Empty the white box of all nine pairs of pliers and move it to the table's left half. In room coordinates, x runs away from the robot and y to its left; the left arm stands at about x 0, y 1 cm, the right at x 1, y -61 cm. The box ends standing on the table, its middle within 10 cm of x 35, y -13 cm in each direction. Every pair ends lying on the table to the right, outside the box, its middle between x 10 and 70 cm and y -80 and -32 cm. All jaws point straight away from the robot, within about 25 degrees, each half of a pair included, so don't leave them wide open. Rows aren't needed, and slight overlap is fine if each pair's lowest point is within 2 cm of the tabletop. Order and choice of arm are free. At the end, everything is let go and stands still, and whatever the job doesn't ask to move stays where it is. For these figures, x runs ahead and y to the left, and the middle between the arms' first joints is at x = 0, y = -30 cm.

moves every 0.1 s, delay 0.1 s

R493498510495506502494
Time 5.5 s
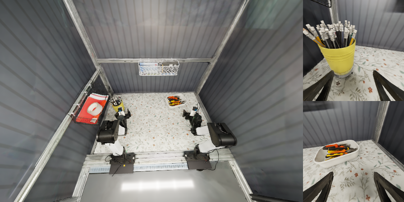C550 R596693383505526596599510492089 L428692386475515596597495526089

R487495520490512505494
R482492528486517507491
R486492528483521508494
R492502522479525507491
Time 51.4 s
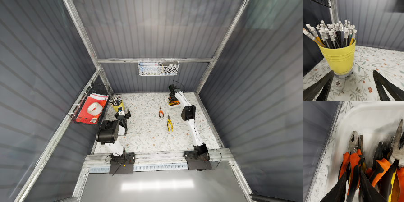C550 R570707437523588542542530415028 L428692386475515596597495526089

R505507502
R504508501
R504508501
R503506501
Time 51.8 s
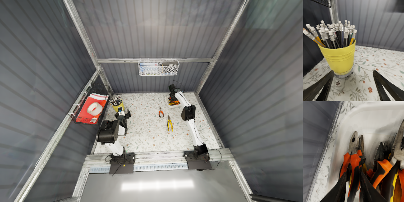C550 R570708437523587543542531414028 L428692386475515596597495526089

R502503500
R501503500
hold
hold
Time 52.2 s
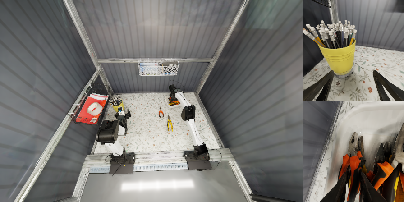C550 R571709438524587542542530414028 L428692386475515596597495526089

hold
hold
hold
hold
R500499500501500501472
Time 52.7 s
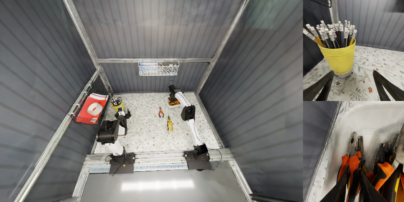C550 R571709438524587542542530414028 L428692386475515596597495526089

R500499500501500501472
R498498503502500502484
R498498503502500502484
R498498503502500502484
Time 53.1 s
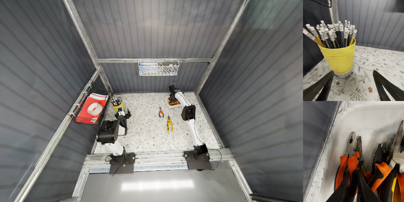C550 R572710437525588541543528414017 L428692386475515596597495526089

R498483503504500502490
R498469503507500502490
R498462503510500500490
R498455504513500498490
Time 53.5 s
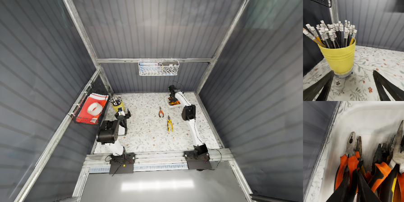C550 R572710437525587542543529414016 L428692386475515596597495526089

R499448505518499495490
R500441507524499493490
R501434510530500491490
R500429514533500490490
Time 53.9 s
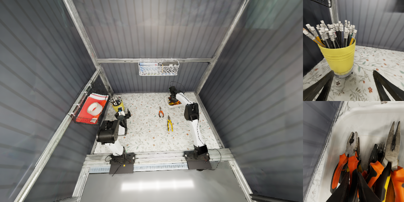C550 R572708434526584548544534417016 L428692386475515596597495526089

R499427518535500490490
R498427520537500491490
R498433518530501493490
R499437517524502496490
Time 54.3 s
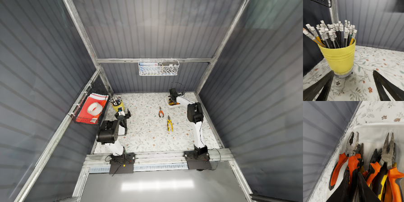C550 R573703435531570564550546426016 L428692386475515596597495526089

R498442516519502498490
R499447511515502498490
R499451507513502499490
R499453505512502499490
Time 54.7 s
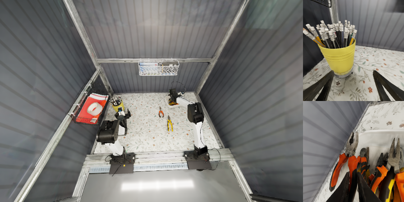C550 R572699437532564570551551431016 L428692386475515596597495526089

R499457505511501499490
R499468504508501500490
R499484502504501500490
hold
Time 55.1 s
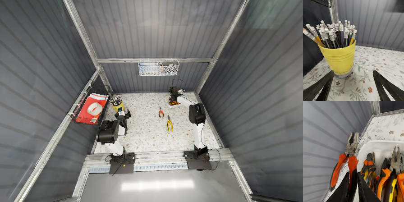C550 R572686439533555576550558436016 L428692386475515596597495526089

R499508500
R499508500
R499508500
R499508500
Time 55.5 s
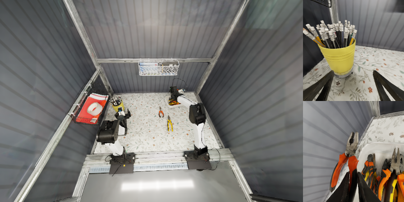C550 R573685439534555577550559436016 L428692386475515596597495526089

R499508500
R499508500
R499509500
R499509500
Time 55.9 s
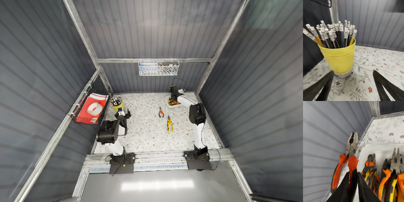C550 R572685439534555576550558436016 L428692386475515596597495526089

R499509500
R499507500
R499504500
hold
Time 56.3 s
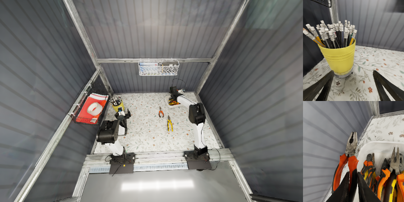C550 R573687439534556575550557435016 L428692386475515596597495526089

hold
hold
R499501485499493501490
R499502470498487501490
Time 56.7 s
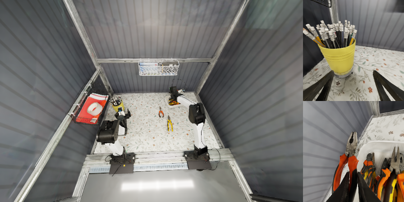C550 R572688439534556576550557435016 L428692386475515596597495526089

R499501464498485501490
R498484464502482502490
R495468470507480504490
R497467473508481503490
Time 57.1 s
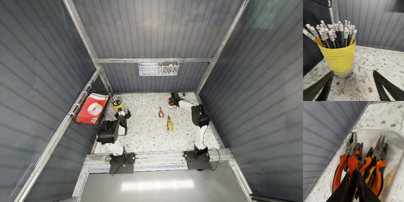C550 R571697425523565572559550437016 L428692386475515596597495526089

R498471471507481503490
R498479469506480503490
R497485469504481502490
R496485466504479502490
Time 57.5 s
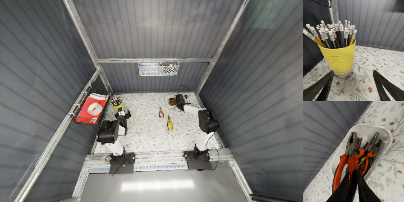C550 R571694413508566575567553447016 L428692386475515596597495526089

R495484466505478503490
R495484468505479503490
R494484467505479503490
R493485465505478503490
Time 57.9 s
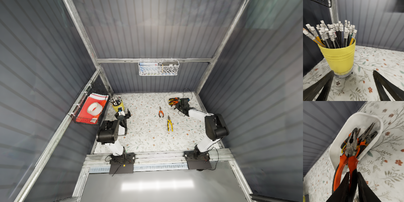C550 R572695400493568573573553458016 L428692386475515596597495526089

R493488465504479502490
R493489463504478502490
R493491461503477502490
R494496461501478502490
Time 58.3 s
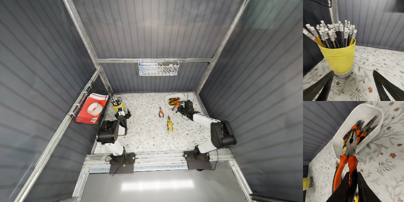C550 R572693389480567571578555470016 L428692386475515596597495526089

R493500457500476502490
R491504454499474502490
R491505459500477502490
R490509458499475502490
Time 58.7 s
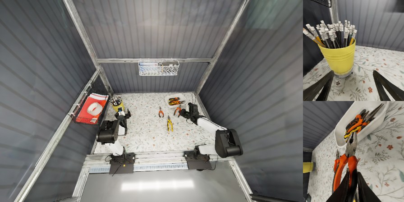C550 R573694378467568566581556483016 L428692386475515596597495526089

R489513457499472503490
R490511465499477503490
R489517466499475504490
R488521467499472505490
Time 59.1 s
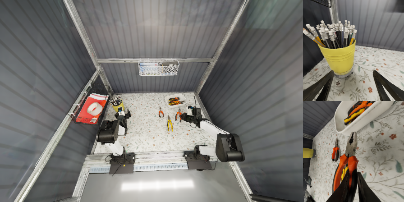C550 R573698368456570556583556496016 L428692386475515596597495526089

R489517472500476505490
R489524475499478505490
R487524479499479505490
R487525482499480506490
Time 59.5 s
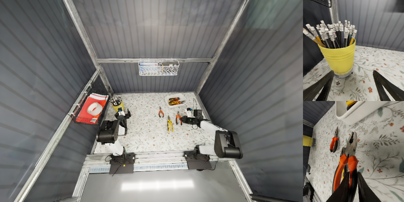C550 R573704363447571546582556509016 L428692386475515596597495526089

R489521485500483506490
R490513488503486506490
R490508491504490506490
R490506492504492506490
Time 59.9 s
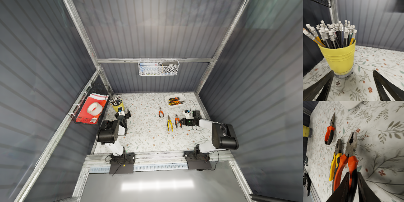C550 R572712361442572537581557516016 L428692386475515596597495526089

R491507491503494506490
R491507490502494506490
R491507490501495507490
R491507491501495507490
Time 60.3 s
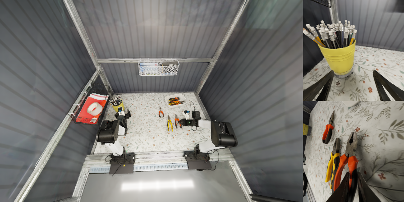C550 R572715361442572538581556518016 L428692386475515596597495526089

R491504490501495507490
R491501490501495507490
R491498490501495507490
R491498490501495507490
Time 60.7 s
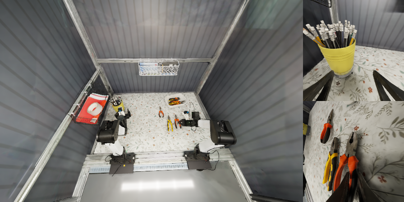C550 R572717361441572538581556519016 L428692386475515596597495526089

R491498489500496507490
R491499488500496506490
R492499489500496506490
R494497493500497505490
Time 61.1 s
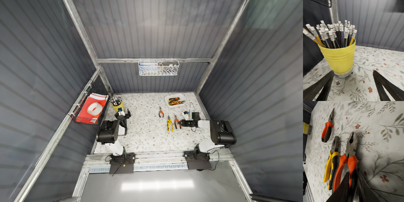C550 R571717360439570537579558520016 L428692386475515596597495526089

R496496498501498503490
R497497499
R498498500
hold
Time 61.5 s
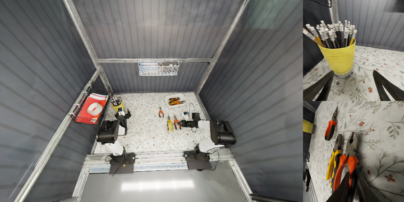C550 R570716359436568536577560522016 L428692386475515596597495526089

hold
R500499500500500500516
R501499500500500500516
R501499500500500500514
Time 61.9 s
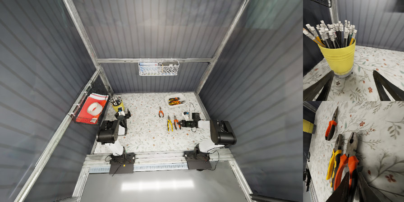C550 R570716359435567536576561523024 L428692386475515596597495526089

R502502499
R502503499
R502503499
R518486499
R534469499
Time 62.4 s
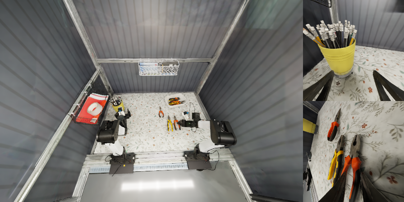C550 R570715359435567536575561523031 L428692386475515596597495526089

R531456500497508498500
R515454494493513498500
R498464488487517499500
R499472492483523498500
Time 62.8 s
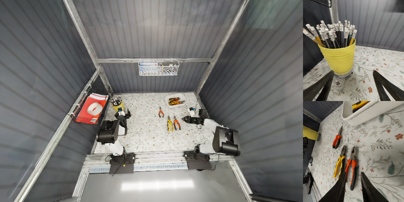C550 R579699363440566545579558521031 L428692386475515596597495526089

R504480505482528497500
R508485513483531497500
R510493524484533496500
R513497531485534496500
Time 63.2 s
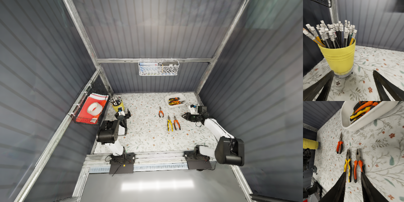C550 R576689365450572549582557499031 L428692386475515596597495526089

R514503540487534495500
R516508544487535495500
R514509531490527495500
R515506534492527495500
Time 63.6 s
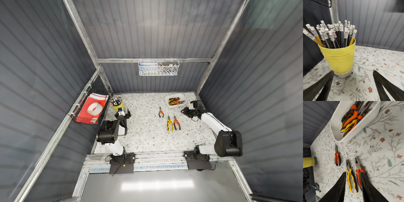C550 R577688376466579551580553472031 L428692386475515596597495526089

R514505537493528494500
R512505531494523495500
R512507532493524495500
R514508533492527494500
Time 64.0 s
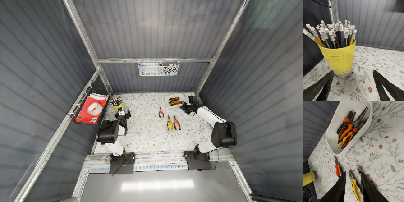C550 R577688387478582553574549455031 L428692386475515596597495526089

R512506528494522495500
R511508530493524494505
R514510529491526493505
R512509526492522494500
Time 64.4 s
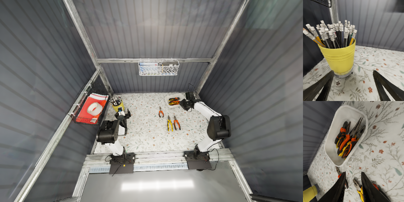C550 R578687397489585552566545440034 L428692386475515596597495526089

R512511527492524493500
R514512525490526493500
R513511521492522493500
R513513520492522493500
